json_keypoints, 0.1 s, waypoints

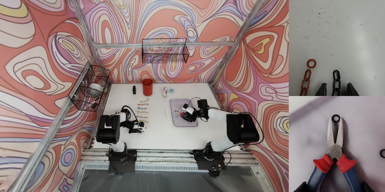R 302 -215 28, 33 47 -82, 82 -58 -1, 67. L 180 180 19, -11 -69 -71, -99 16 0, 27. Camera -154 115 880, 63 3 -78, 0 -100 -4
{"right": {"points": [263.2, -272.3, 126.1, 267.0, -190.4, 28.3, 337.9, -240.6, 27.6]}, "left": {"points": [193.2, 262.8, 104.9, 156.8, 183.4, 19.4, 203.1, 176.0, 19.4]}}

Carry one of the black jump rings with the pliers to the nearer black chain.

{"right": {"points": [262.7, -272.0, 126.1, 271.3, -193.4, 28.0, 333.5, -237.5, 27.8]}, "left": {"points": [194.2, 262.9, 102.7, 156.5, 183.5, 17.6, 202.9, 175.9, 17.2]}}
